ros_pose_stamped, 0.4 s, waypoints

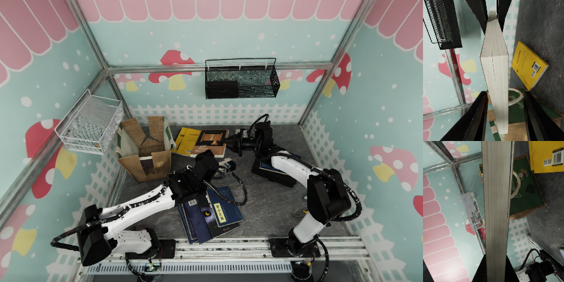R 382 -9 263, 26 95 -19, -29 -11 -95, 14. L 297 55 277, 91 -17 -37, -39 -8 -92, 39. Camera -129 47 890, 64 0 -77, -1 -100 0
right_pose: {position: {x: 0.3816, y: -0.0093, z: 0.2626}, orientation: {x: -0.746, y: 0.200, z: -0.003, w: 0.635}}
right_gripper: {position: 0.0138}
left_pose: {position: {x: 0.2968, y: 0.0553, z: 0.2770}, orientation: {x: -0.576, y: 0.595, z: -0.458, w: 0.322}}
left_gripper: {position: 0.0386}

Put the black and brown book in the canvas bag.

right_pose: {position: {x: 0.3813, y: -0.0093, z: 0.2622}, orientation: {x: -0.746, y: 0.201, z: -0.002, w: 0.635}}
right_gripper: {position: 0.0000}
left_pose: {position: {x: 0.2999, y: 0.0489, z: 0.2827}, orientation: {x: -0.570, y: 0.593, z: -0.473, w: 0.315}}
left_gripper: {position: 0.0000}
